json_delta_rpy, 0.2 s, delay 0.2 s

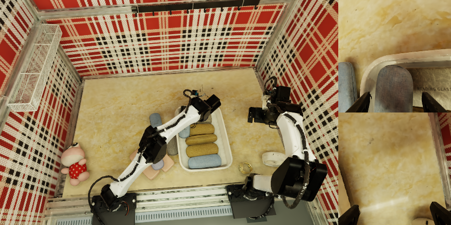R 297 -390 167, 39 -9 -92, -22 -98 0, 92. L 391 -66 93, 53 22 -82, -4 -96 -29, 68. Camera -115 46 977, 51 -2 -86, -7 -100 -2

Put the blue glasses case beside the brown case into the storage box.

{"right": {"position": {"x": 0.4, "y": 12.1, "z": -0.1}, "rotation": {"roll": -0.1, "pitch": 0.0, "yaw": 0.1}}, "left": {"position": {"x": -7.4, "y": 2.7, "z": 12.6}, "rotation": {"roll": -0.2, "pitch": -0.1, "yaw": 0.0}, "grip": 0.73}}
